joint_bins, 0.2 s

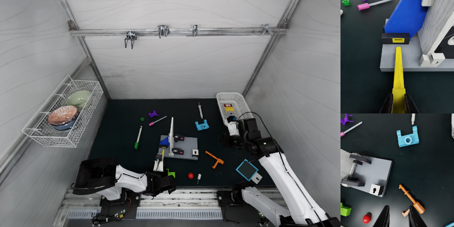R joints 13 52 56 -57 -8 11, 232 -231 219, 56 27 -79, 14 -96 -22, 22. L joints -82 84 21 -2 -55 -62, 170 99 39, 85 -11 -52, -12 -99 2, 16. Camera -134 37 862, 65 1 -76, 0 -100 -1

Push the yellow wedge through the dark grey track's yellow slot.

107 124 124 142 108 150 61 128 128 128 127 128 127 0
